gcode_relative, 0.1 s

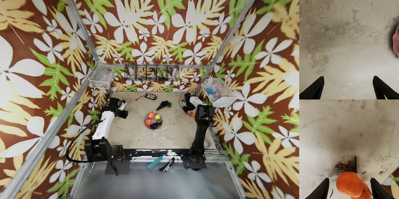R 422 -379 28, 0 -31 -95, 34 -89 30, 69. L 304 303 164, 40 -13 -91, -30 -95 0, 78. Camera -114 60 885, 63 0 -77, 0 -100 0

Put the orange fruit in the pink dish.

T1 G91 G1 X0.0 Y0.0 Z0.0 A0.0 B0.0 C0.0 S29.8
T2 G91 G1 X0.0 Y0.0 Z0.0 A0.0 B0.0 C0.0 S78.3
